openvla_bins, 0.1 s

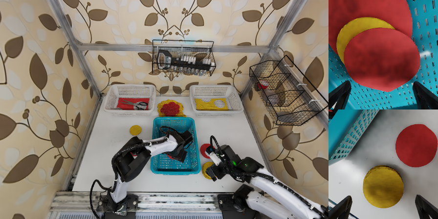R 265 307 805, -22 33 92, 81 -46 36, 93. L 52 271 898, -2 51 86, 92 35 -19, 92. Camera 900, 0 -62 -79

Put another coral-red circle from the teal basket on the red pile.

128 128 128 128 128 128 255 128 129 129 128 128 128 255
